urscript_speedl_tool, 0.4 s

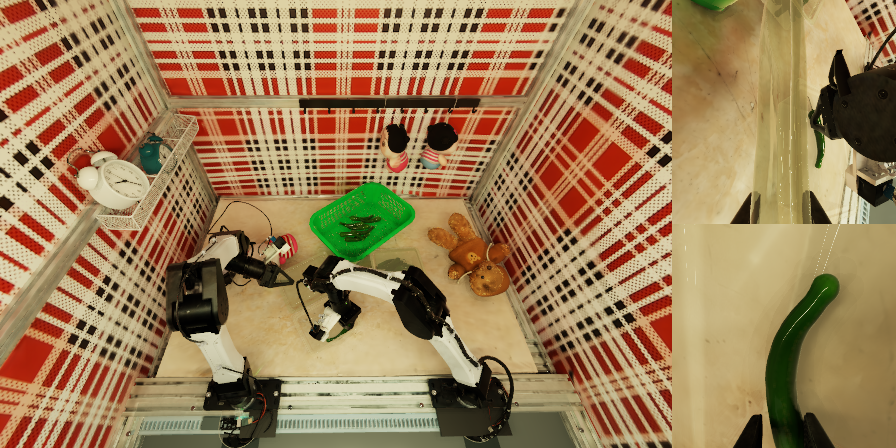R 40 856 301, 22 94 -26, -65 34 68, 26. L -143 761 403, 85 53 -7, 37 -68 -63, 26. Camera 880, 0 77 64, 100 -1 0

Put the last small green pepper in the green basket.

speedl(in_tool([-0.001, 0.002, 0.007, 0.00, 0.01, -0.02]), a=5) # right
rq_move(210) # right
speedl(in_tool([0.000, 0.000, 0.000, 0.00, 0.00, 0.00]), a=5) # left
rq_move(184) # left
